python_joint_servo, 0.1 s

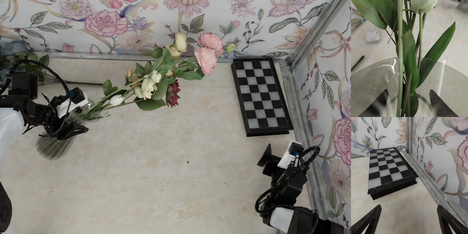R joints -21 89 14 54 0 -1, 340 -437 82, 88 -35 -32, -36 -93 2, 95. L joints 1 109 87 -51 43 60, 412 200 145, 22 -68 -70, -92 -38 8, 69. Camera 1 -12 989, 45 -8 -89, -2 -100 8
right.servo_j([-0.367, 1.546, 0.252, 0.951, -0.003, -0.015])
right.gripper.move(0.095)
left.servo_j([0.017, 1.896, 1.518, -0.895, 0.757, 1.048])
left.gripper.move(0.069)

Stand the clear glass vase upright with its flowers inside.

left.servo_j([0.026, 1.754, 1.339, -0.563, 0.843, 0.816])
left.gripper.move(0.028)
